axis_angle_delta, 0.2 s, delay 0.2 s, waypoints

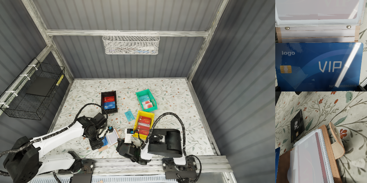R 150 68 24, 66 59 -46, 18 -72 -67, 0. L 134 199 57, -1 0 -100, -89 -45 1, 85. Camera -131 -49 871, 64 -2 -77, -2 -100 0

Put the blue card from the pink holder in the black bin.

right position: -0.2 -0.5 -0.8; rotation: -0.93 0.31 0.21 2.2
left position: 0.0 0.2 0.2; rotation: 0.65 -0.34 -0.68 0.5; gripper: 8.2
